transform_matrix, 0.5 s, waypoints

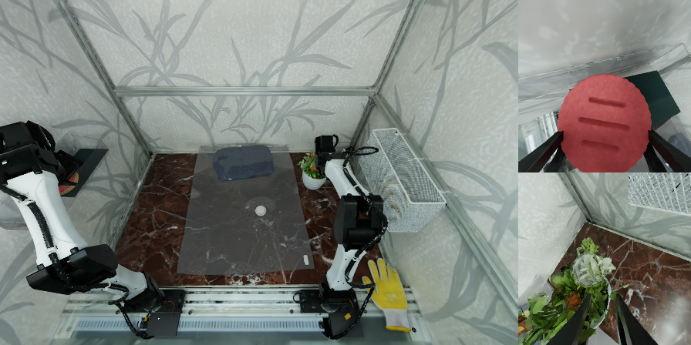R 473 -375 180, 49 -44 -75, -83 -50 -25, 32. L 259 533 389, 36 56 -74, 91 -37 17, 86. Camera -129 -69 883, 64 1 -77, 0 -100 -1
right matrix: 0.259 -0.830 0.495 0.473 -0.746 -0.497 -0.443 -0.375 0.613 -0.255 -0.748 0.180; gripper: 0.032
left matrix: 0.179 0.914 0.363 0.259 0.738 -0.369 0.564 0.533 0.650 0.167 -0.741 0.389; gripper: 0.086

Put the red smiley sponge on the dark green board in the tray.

right matrix: 0.274 -0.836 0.475 0.474 -0.747 -0.496 -0.443 -0.375 0.606 -0.233 -0.760 0.168; gripper: 0.031
left matrix: 0.177 0.917 0.356 0.259 0.739 -0.363 0.568 0.533 0.650 0.162 -0.742 0.389; gripper: 0.095
